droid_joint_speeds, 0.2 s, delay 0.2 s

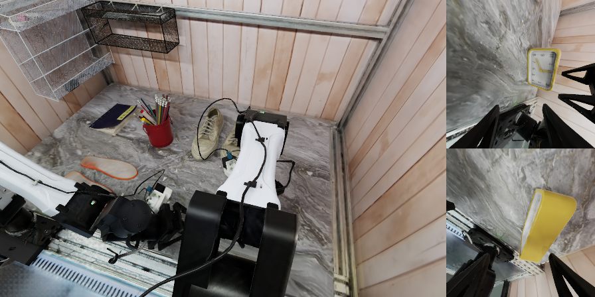R joints 2 73 58 -80 1 -45, 172 -302 133, -10 -1 -99, 72 -69 -7, 92. L joints -86 107 58 10 -24 -107, 103 -166 86, 46 -67 -58, 31 -50 81, 69. Camera -103 -319 636, 65 20 -73, 29 -96 0

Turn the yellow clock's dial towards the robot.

[0.02, -0.02, -0.03, 0.00, 0.02, 0.00, 0.00, 0.00, -0.01, -0.02, 0.00, 0.01, 0.01, 0.00]
